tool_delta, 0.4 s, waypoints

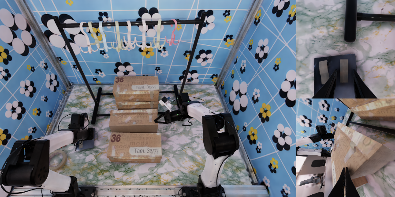R 43 742 453, -92 40 -5, 33 82 46, 0. L -361 854 433, -4 88 47, 100 0 8, 35. Camera 879, -1 77 64, 100 1 0

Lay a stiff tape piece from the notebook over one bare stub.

R495512502492498499500 L499500501500500500477
